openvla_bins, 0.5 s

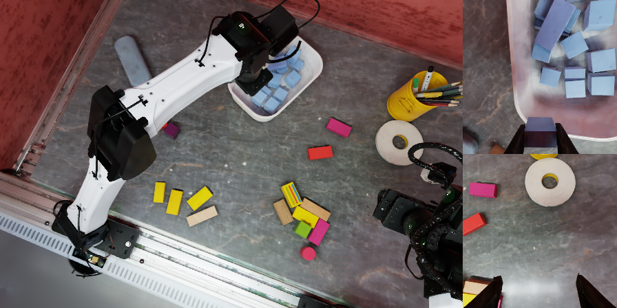R 355 101 642, 18 -27 95, 93 36 -8, 72. L 33 -185 730, 1 -7 100, 68 73 5, 28. Camera 786, 1 -22 -97

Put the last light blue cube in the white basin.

128 128 128 128 128 128 203 133 137 171 128 125 129 48
